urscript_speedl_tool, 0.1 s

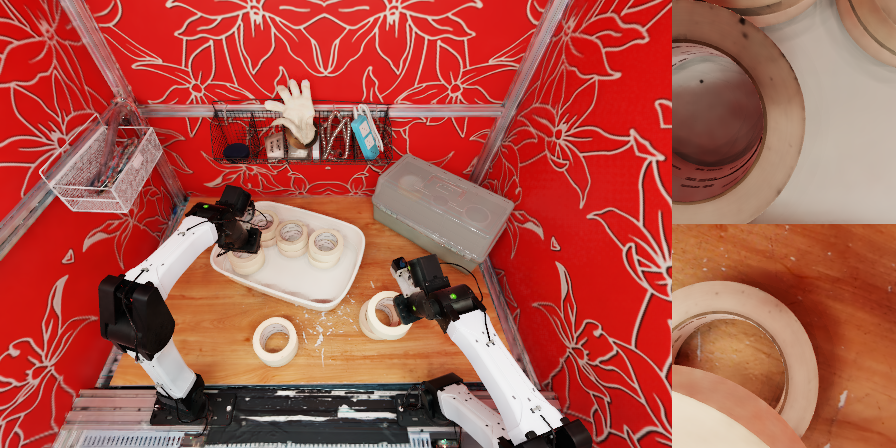R 175 735 346, -17 90 41, 93 1 38, 26. L -260 721 525, 4 93 35, 99 1 -13, 50. Camera 880, 0 76 65, 100 0 0

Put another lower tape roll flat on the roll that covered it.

speedl(in_tool([0.000, 0.000, 0.000, 0.00, 0.00, 0.00]), a=5) # right
rq_move(222) # right
speedl(in_tool([0.005, 0.001, 0.012, 0.00, 0.00, 0.00]), a=5) # left
rq_move(110) # left
